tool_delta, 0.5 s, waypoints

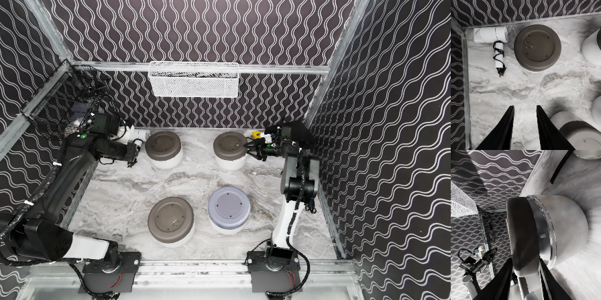R 126 758 616, -86 39 34, 36 92 -16, 39. L -352 643 489, 7 86 51, 99 -1 -12, 34. Camera 885, 2 78 62, 100 -3 0

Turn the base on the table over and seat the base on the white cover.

R502504495500501502488 L500500500500500500501
